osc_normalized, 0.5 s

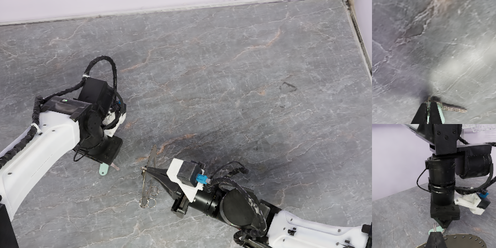R 229 60 172, 51 86 -1, 85 -50 -13, 2. L 317 190 27, -4 3 -100, -50 -87 -1, 2. Camera 127 3 741, 33 -3 -94, -11 -99 0

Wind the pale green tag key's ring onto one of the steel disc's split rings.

[0.000, 0.000, 0.000, 0.000, 0.000, 0.000, 1.00, 0.000, 0.000, 0.000, 0.000, 0.000, 0.000, 1.00]
